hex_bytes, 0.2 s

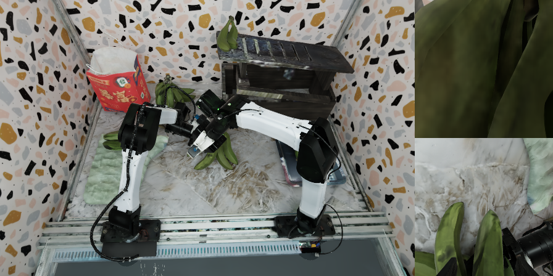R -22 701 442, -44 90 2, -71 -36 60, 55. L 19 801 530, 93 26 -27, -25 -12 -96, 61. Camera 851, 0 83 56, 100 0 0

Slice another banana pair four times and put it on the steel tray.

7DE83B8507B88187DA6BD8008008008008008006AF
